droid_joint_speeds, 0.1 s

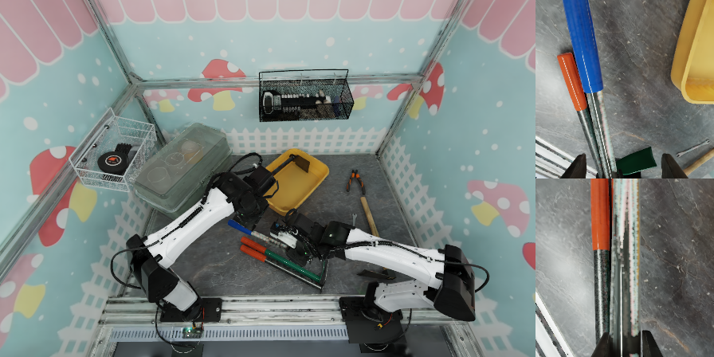R joints 60 76 57 -45 -1 0, 158 -33 134, 21 37 -90, 87 -50 0, 20. L joints -45 90 92 -77 -3 -100, 237 82 217, 21 -14 -97, 81 -54 25, 53. Camera -122 42 882, 62 0 -78, -1 -100 0

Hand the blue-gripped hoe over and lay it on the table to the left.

[-0.01, 0.00, 0.01, 0.01, 0.02, 0.02, 1.00, 0.00, 0.00, 0.00, 0.00, 0.00, 0.00, 0.44]
